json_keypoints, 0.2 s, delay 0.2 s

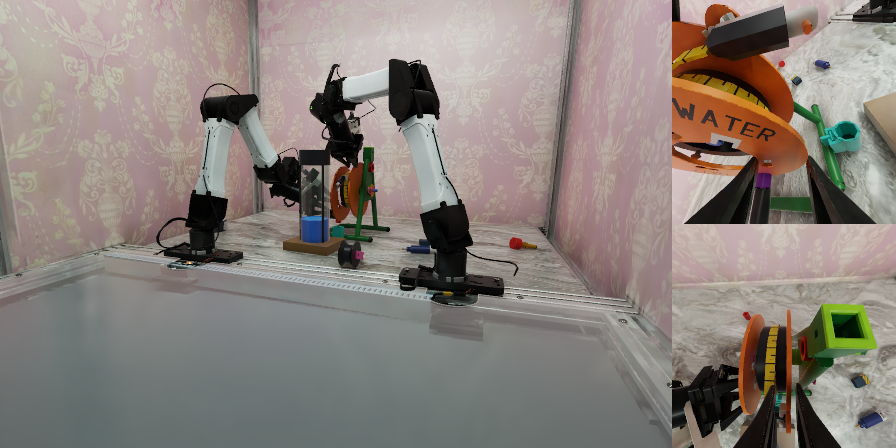R 342 17 231, 71 -6 -70, -7 -100 1, 20. L 342 82 100, 14 -94 -31, -82 7 -57, 49. Camera -796 -343 273, 92 33 -19, 34 -94 0
{"right": {"points": [257.3, 24.6, 315.5, 343.7, 37.2, 230.8, 340.9, -2.2, 231.3]}, "left": {"points": [325.4, 195.2, 136.9, 313.5, 84.5, 80.5, 370.1, 80.0, 119.6]}}

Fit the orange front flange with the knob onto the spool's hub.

{"right": {"points": [256.4, 22.2, 317.8, 342.6, 34.2, 232.9, 339.7, -5.0, 233.5]}, "left": {"points": [330.0, 194.3, 143.6, 337.6, 81.7, 100.9, 358.6, 80.1, 116.7]}}
